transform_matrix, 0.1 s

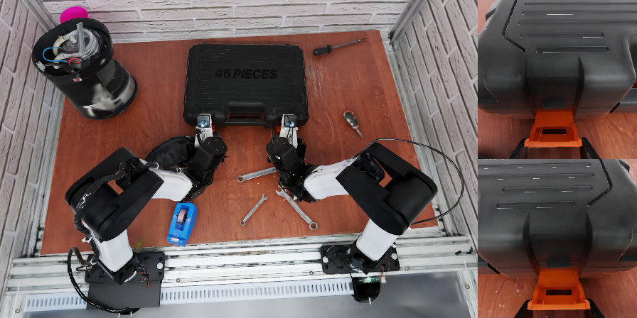R 356 -136 34, 86 -4 -51, -5 -100 0, 40. L 366 90 35, 87 -4 -49, -5 -100 0, 40. Camera -21 19 856, 35 -2 -94, -4 -100 1
right matrix: 0.511 -0.049 0.858 0.356 -0.029 -0.999 -0.040 -0.136 0.859 -0.004 -0.512 0.034; gripper: 0.040
left matrix: 0.494 -0.050 0.868 0.366 -0.027 -0.999 -0.042 0.090 0.869 -0.003 -0.494 0.035; gripper: 0.040

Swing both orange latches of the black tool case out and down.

right matrix: 0.466 -0.049 0.884 0.352 -0.019 -0.999 -0.045 -0.140 0.885 0.004 -0.466 0.033; gripper: 0.000
left matrix: 0.459 -0.058 0.886 0.366 -0.033 -0.998 -0.049 0.088 0.888 -0.007 -0.461 0.033; gripper: 0.000
